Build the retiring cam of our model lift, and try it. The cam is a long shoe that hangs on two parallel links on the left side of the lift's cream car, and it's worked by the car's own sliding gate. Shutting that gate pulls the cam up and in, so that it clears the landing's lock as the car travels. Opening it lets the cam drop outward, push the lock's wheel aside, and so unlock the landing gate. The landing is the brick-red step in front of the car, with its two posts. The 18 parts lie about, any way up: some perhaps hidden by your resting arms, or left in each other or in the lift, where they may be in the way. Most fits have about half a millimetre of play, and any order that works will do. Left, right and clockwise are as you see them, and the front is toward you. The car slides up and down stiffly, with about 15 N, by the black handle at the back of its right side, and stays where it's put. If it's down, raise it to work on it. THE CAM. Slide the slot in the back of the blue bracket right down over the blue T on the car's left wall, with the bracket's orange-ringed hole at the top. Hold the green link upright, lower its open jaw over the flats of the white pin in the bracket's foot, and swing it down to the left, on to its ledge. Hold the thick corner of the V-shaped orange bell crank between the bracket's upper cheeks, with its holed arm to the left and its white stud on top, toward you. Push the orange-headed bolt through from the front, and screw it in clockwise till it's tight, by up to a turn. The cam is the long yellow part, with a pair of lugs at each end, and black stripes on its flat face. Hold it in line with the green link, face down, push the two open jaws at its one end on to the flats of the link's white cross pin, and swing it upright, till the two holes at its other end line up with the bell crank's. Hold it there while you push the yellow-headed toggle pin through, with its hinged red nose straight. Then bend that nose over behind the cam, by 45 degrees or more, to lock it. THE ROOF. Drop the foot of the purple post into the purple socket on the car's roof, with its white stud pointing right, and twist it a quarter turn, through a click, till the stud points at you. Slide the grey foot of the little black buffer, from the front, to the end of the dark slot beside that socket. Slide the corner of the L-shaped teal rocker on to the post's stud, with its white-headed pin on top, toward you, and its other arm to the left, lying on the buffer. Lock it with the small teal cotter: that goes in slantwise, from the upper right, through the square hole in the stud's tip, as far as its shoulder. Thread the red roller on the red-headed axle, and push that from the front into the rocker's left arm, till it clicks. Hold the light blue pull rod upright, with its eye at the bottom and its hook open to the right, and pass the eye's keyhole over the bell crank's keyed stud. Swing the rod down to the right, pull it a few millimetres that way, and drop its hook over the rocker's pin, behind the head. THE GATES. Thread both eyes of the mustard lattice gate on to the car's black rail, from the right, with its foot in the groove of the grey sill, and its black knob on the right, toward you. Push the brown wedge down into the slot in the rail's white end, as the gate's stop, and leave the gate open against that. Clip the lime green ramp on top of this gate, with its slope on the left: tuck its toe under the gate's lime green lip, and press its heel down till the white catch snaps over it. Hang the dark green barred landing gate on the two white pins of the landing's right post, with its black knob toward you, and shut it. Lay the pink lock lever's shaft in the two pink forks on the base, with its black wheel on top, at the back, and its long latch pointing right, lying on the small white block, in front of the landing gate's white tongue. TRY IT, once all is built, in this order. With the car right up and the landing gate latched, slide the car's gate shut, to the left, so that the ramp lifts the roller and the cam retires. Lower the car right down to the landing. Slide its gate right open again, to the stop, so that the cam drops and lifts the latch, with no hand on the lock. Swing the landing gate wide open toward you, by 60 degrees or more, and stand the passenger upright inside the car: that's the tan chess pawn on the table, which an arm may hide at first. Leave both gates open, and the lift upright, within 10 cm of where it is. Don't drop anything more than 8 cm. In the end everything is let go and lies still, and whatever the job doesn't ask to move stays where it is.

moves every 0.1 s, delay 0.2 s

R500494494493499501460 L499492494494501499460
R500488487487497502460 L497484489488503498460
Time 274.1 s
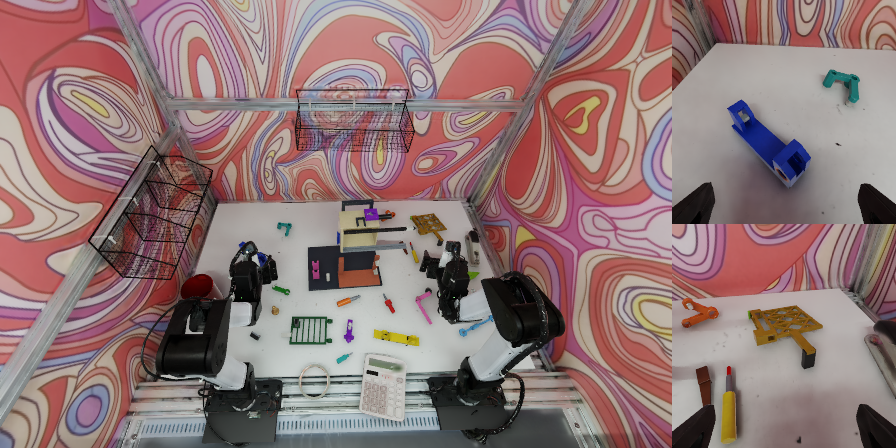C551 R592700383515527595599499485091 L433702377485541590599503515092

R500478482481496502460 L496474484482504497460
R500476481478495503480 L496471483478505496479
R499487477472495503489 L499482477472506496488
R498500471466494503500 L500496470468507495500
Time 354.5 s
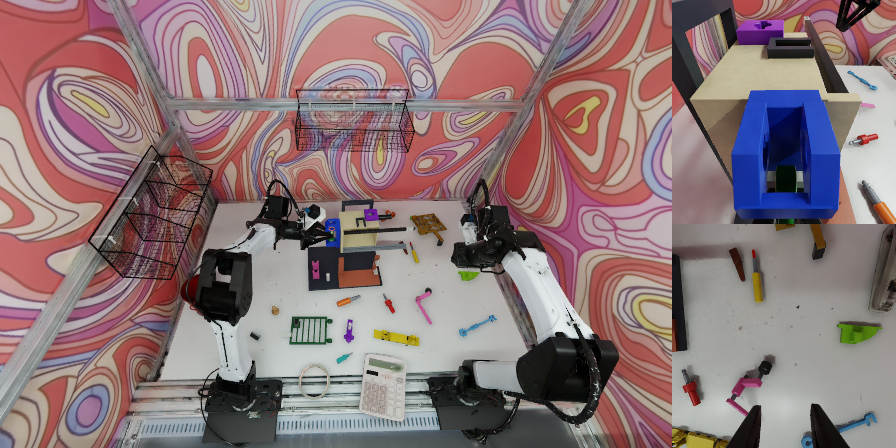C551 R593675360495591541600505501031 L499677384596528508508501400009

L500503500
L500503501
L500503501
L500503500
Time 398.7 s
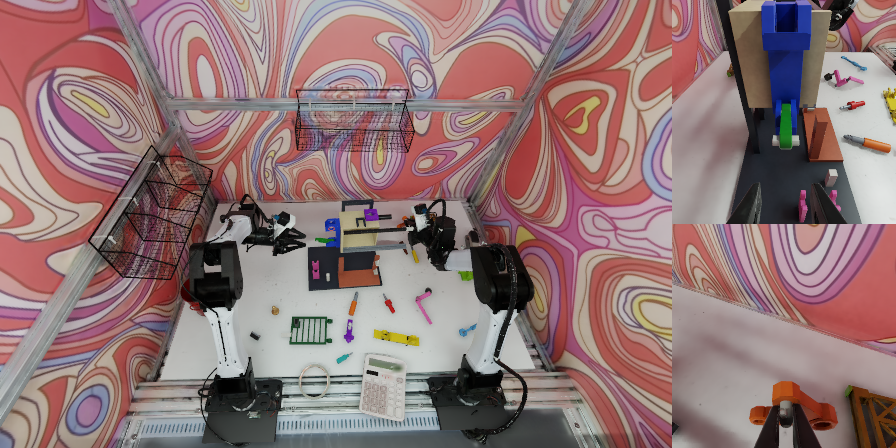C551 R569694416461529587590494542008 L477683383596528506507500400031

R522468457506506500493
R521468459508506500493
R521472458507506500493
R516477471507504500493
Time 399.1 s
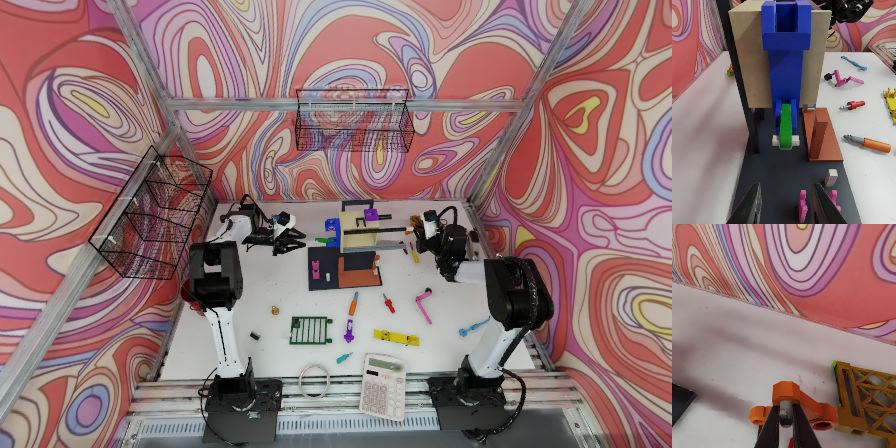C551 R573692404465531588592494539008 L477683383596528506507500400031

R516479470507505500493
R515481467507505500493
R518484457506506500493
R514481470507505500493
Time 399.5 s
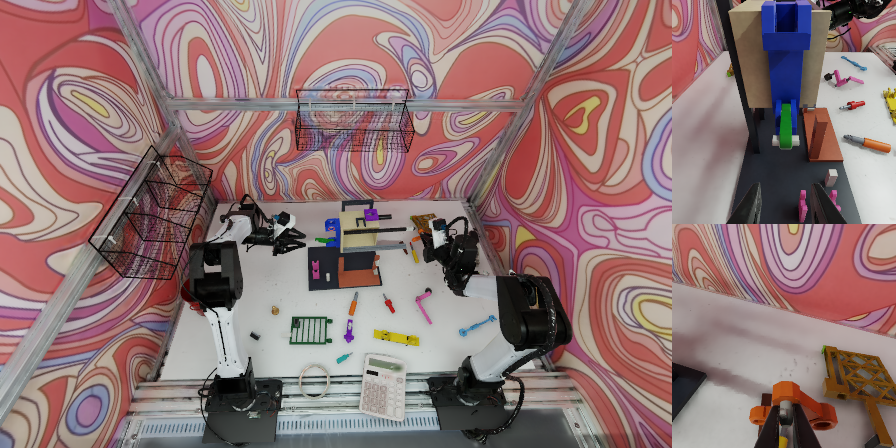C551 R578691392469530590594494534008 L477683383596528506507500400031

R514478471507509504493
R515480468506514508493
R514483470505513508493
R505487470503511509493
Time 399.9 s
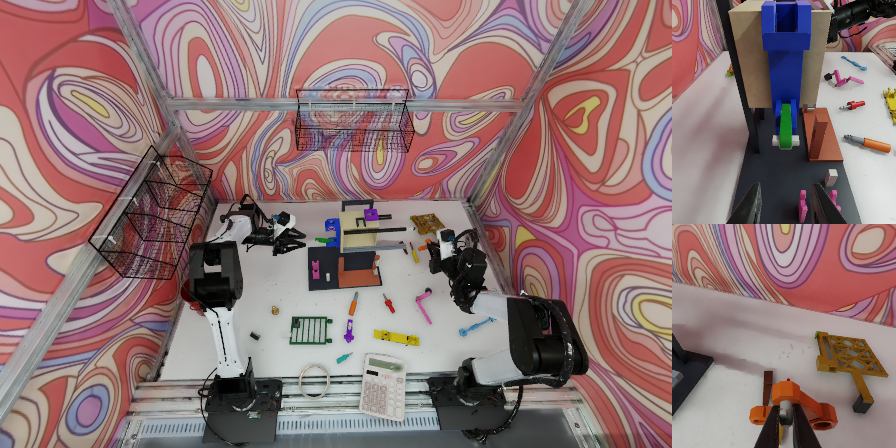C551 R581689381475528593596497527008 L477683383596528506507500400031

R492495470500508511493
R484503465497507512493
R478505469496503511493
R475506475495500509493
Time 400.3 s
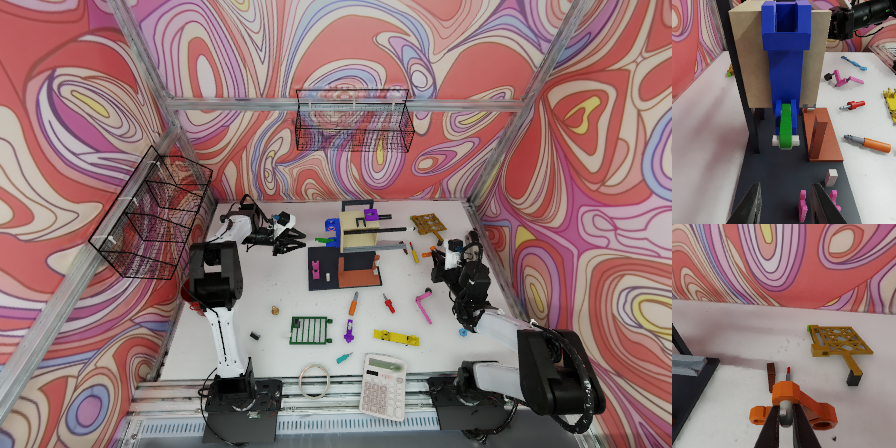C551 R579687372479525594598506520008 L477683383596528506507500400031

R471508477494498508493
R481507483495499505493
R480504483496497505493
R477501482496496504493
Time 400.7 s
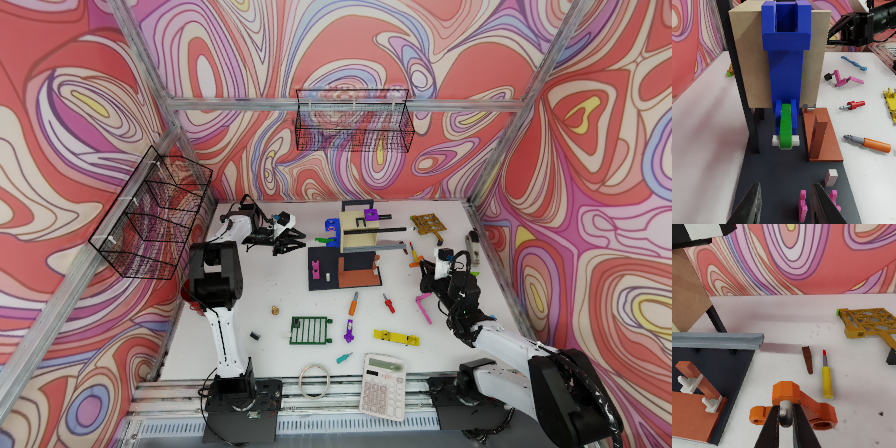C551 R567689365472529591596515525008 L477683383596528506507500400031

R466499479497492505493
R476498484498494504493
R478495486499495504493 L497501495498499502500
R475491485500494505493 L494501491495497505500
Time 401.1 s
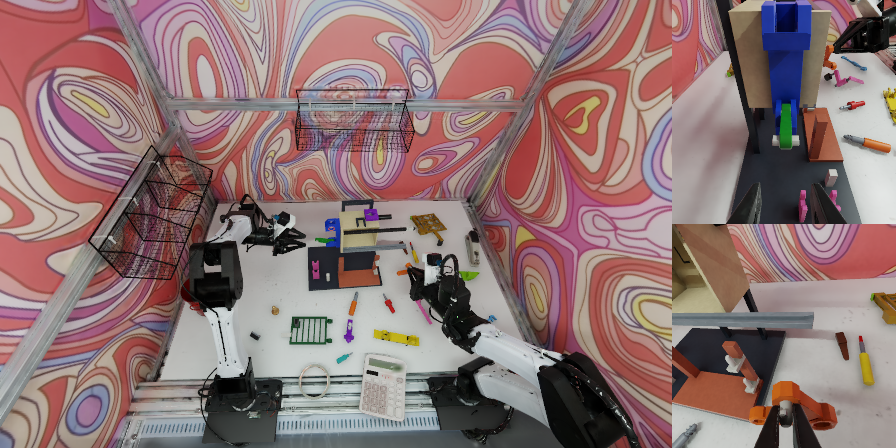C551 R557690360463533587593520532008 L477683383596528506507500400031

R465486481500491506493 L491501487493495507500
R476484487502494506493 L492498489494495507500
R477479490502495507493 L492492489496495508500
R474475489502494509493 L491493488495494510500
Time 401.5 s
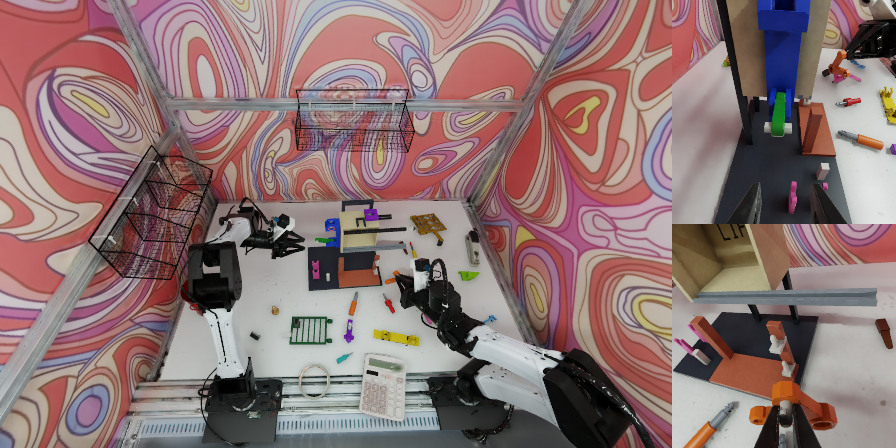C551 R547692354453536581588524540008 L475685380595532507510493401031

R465471486502491510493 L489495485493492511500
R475474490503494509493 L491496489495494509500
R476475491502495510493 L492495491495493510500
R473475490500494511493 L493495490494492510500
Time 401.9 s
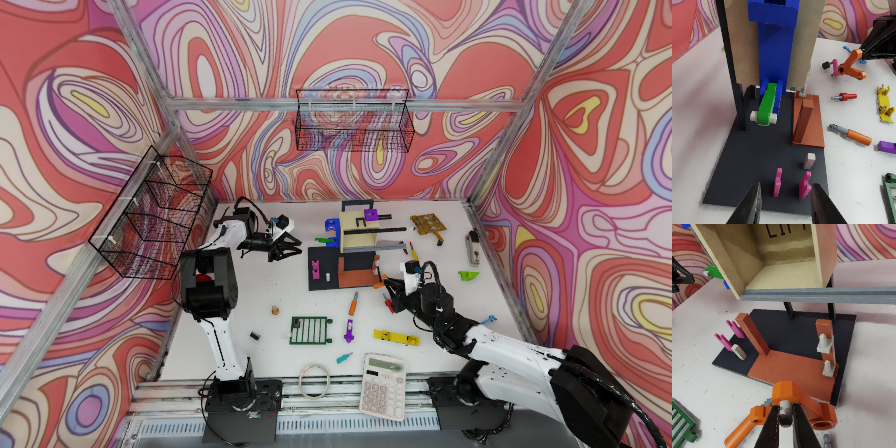C551 R538688350445534576583529547008 L473683377592538509515488402031

R464471488499492513493 L493494487492491512500
R474472493501495511493 L494493491495493509500
R473474495498495513493 L497489491494492510500
R469474496496495515493 L501488488492491511500
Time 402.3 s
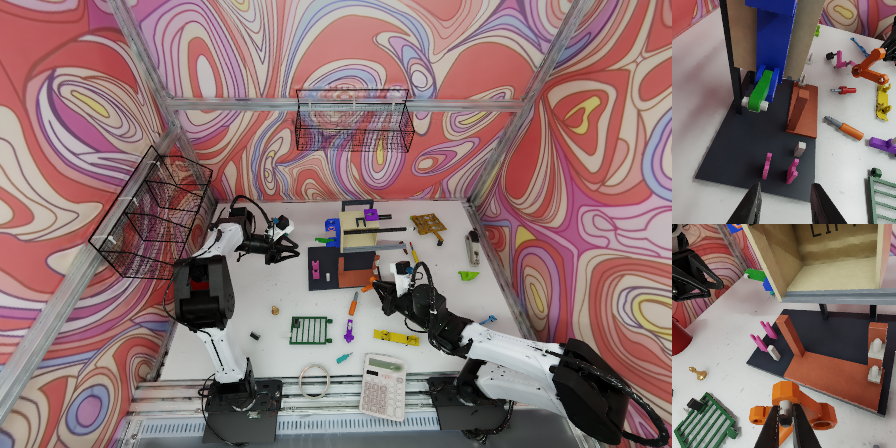C551 R527684345435532569576538553008 L471682373587547513523483404031

R465472496495494516493 L502486486491490511500
R461473499492495517493 L507480478490489511500
R459476503489496518493 L510480470487487512500
R468480504491497515493 L508486473488488510500
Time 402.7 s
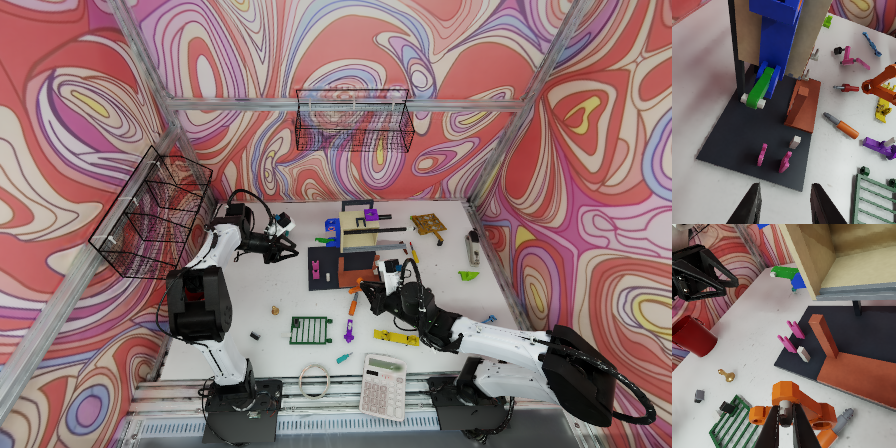C551 R518682344430532564570549552008 L472677370582555516533479408031

R471488506489498514493 L506494469487487510500
R471492509487499514493 L504504465486486510500
R474492509489499512493 L502508468487488509500
R473497511487500511493 L503509471490488511500
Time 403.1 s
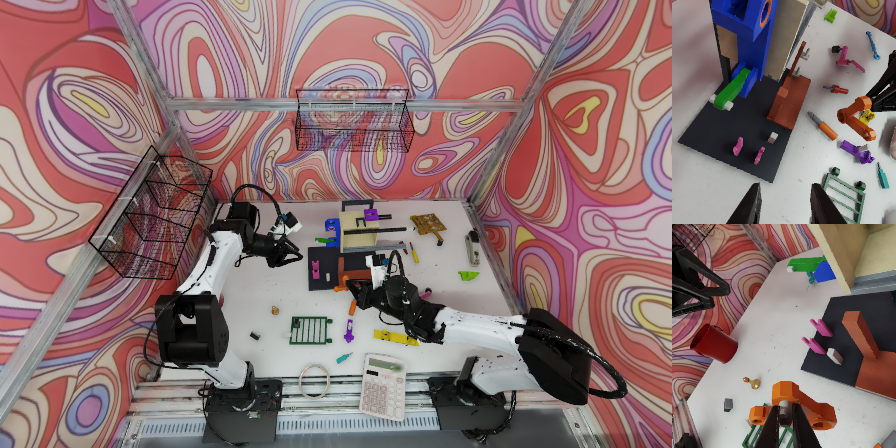C551 R508683347426534559564563544008 L475674360575564517544471415031

R473501513485501511493 L501511475492488512500
R476500512487501510493 L500512481494490511500
R480504511487501509493 L499511487496489512500
R484504510488502508493 L499511492498489513500
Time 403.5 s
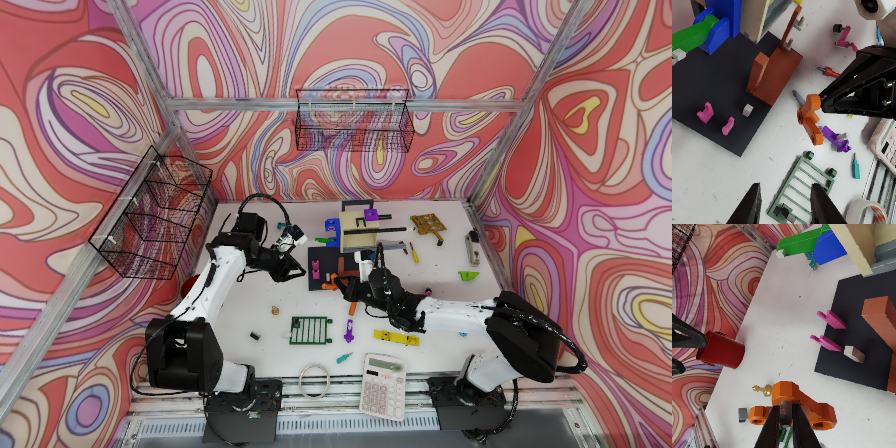C551 R499689351425539554561573531008 L478677349567572514553466422031

R487499509491502507493 L499509494500491511500
R493494506496501506493 L501510500502492508500
R498489503499500505493 L502511506503493506500
R499488503501500504493 L504513507504495505500
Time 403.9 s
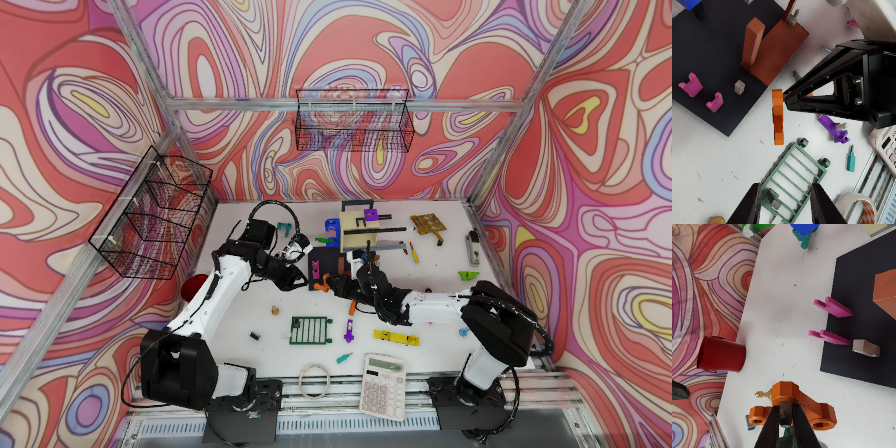C551 R495693353425542551558579521008 L478680345559579514561467428031

R499488503502500503493 L506510508504496503500
R500488504502500503493 L505508510505497502500
R500488504503500503493 L504506511505497501500
R499488503502500503493 L505507510505498501500
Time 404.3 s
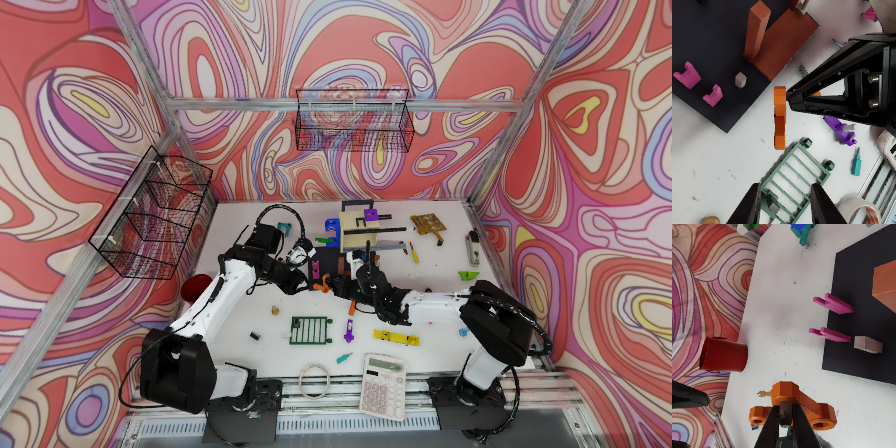C551 R495693353425542550558579520008 L480684345557581515564468430031

R499489502502499502493 L505508510504498502500
R499489502502500502493 L505508509504499502500
R500492501 L504507509504498502500
R501494501 L502504508504498501500
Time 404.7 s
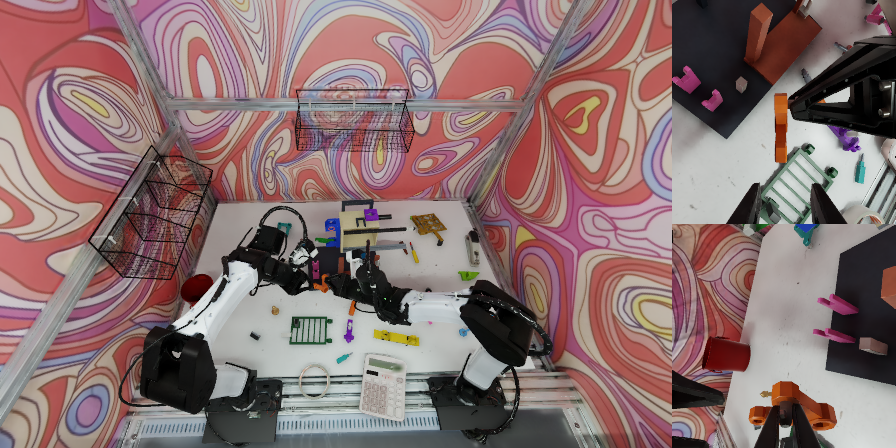C551 R494692353424541550557580520008 L482686346557581516564469430031

R501494500 L501503507504498501500
R501495500 L500501507504499501500
R501495500 L500501506503499501500
R501497500 L500501506503499502500
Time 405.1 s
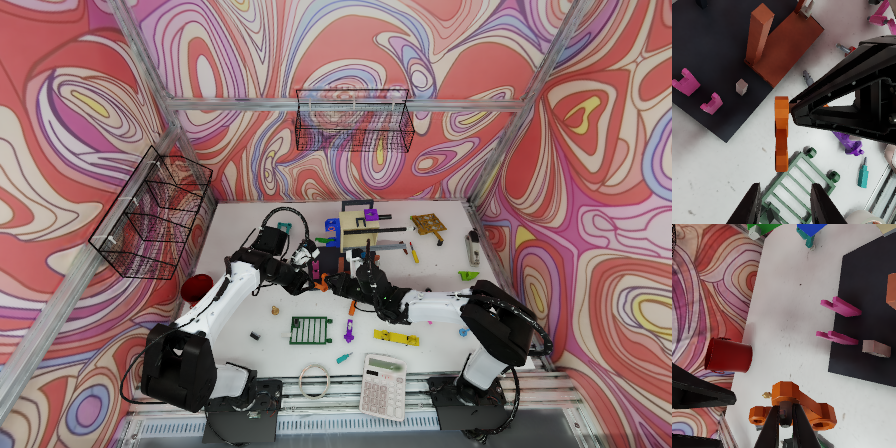C551 R494691353423540550556580521008 L482687346557581517564469430031

L500501506503499502500
L500501505503499501500
L500501504
L500501502
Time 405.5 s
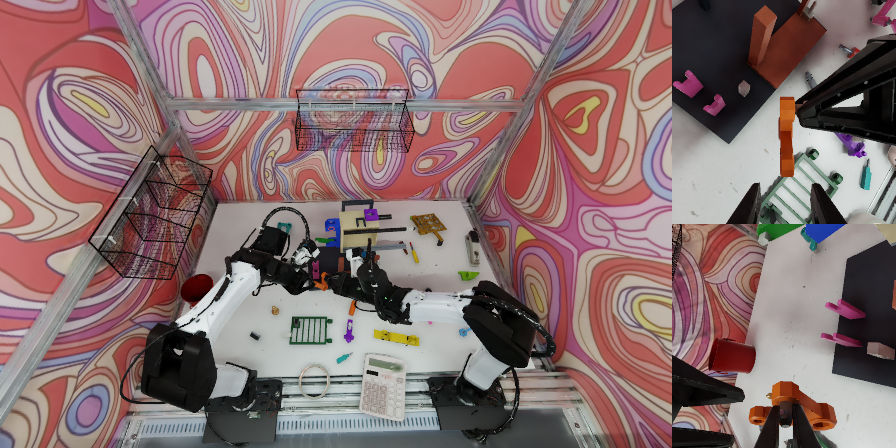C551 R494690353423539550555581521008 L482687347556581518565471430031

hold
hold
hold
hold
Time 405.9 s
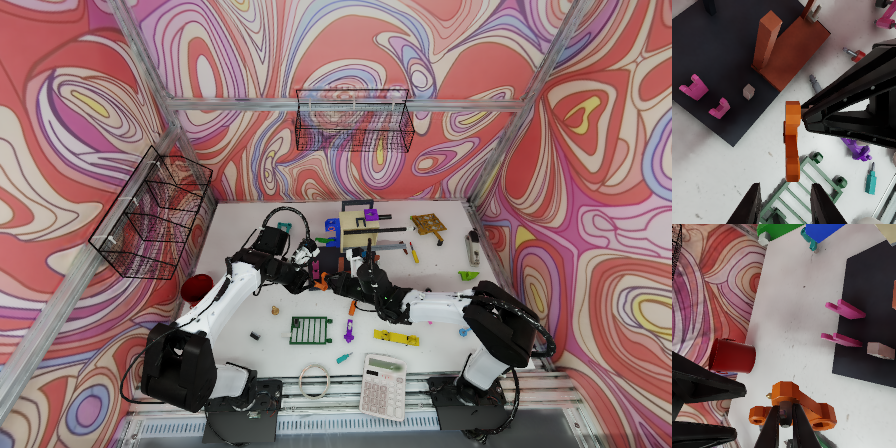C551 R494690353423539550555581521008 L482687348555581520566472430031

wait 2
L504503499499501501500
L508506498499502502500
L510510500
L508512502
L505512504
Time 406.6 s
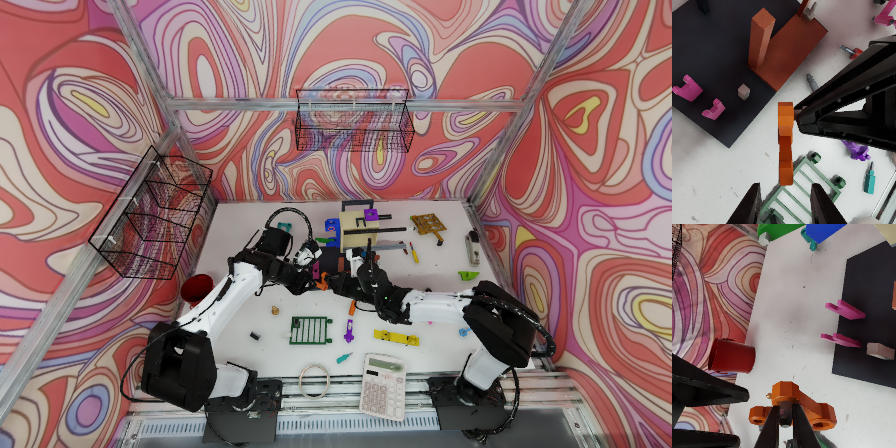C551 R494690353423539550555580522008 L485688347555582518564472428031

L503508504
L504506505
L504506505
L505508504
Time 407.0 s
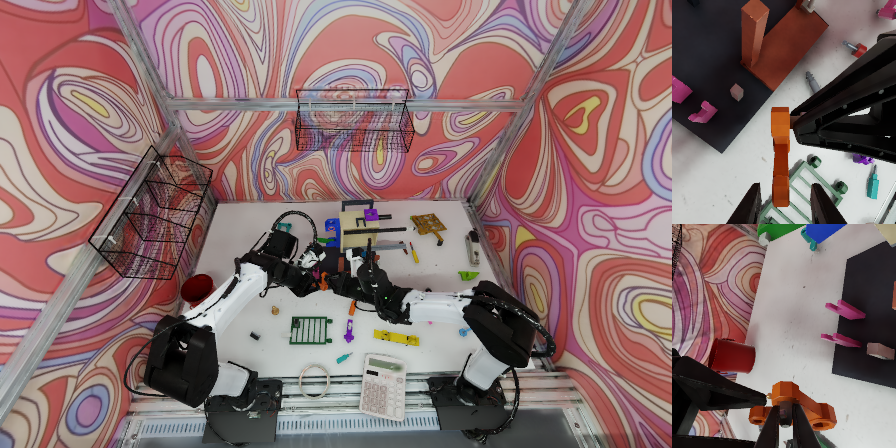C551 R494690353423539550555580522008 L486691347555582518564472429031

L504509504
L503507504
L502504504
L501502503
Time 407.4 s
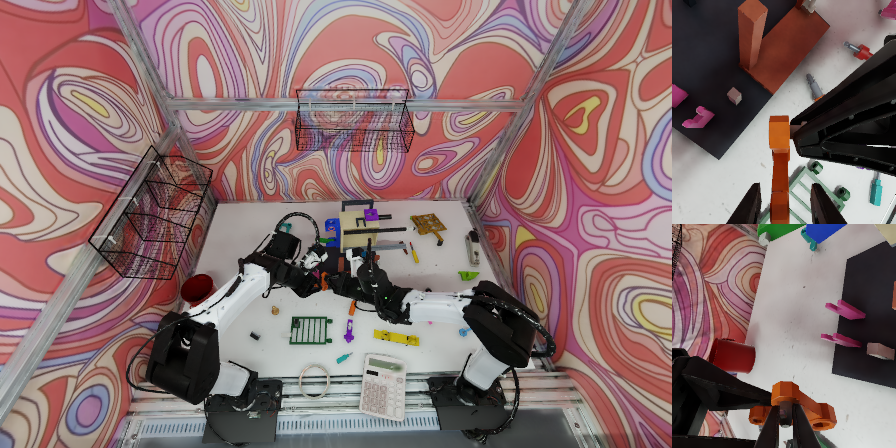C551 R494690353423539550555580522008 L487694348554582517564472429031

L500501502
L500502502
L500502501
L500502501
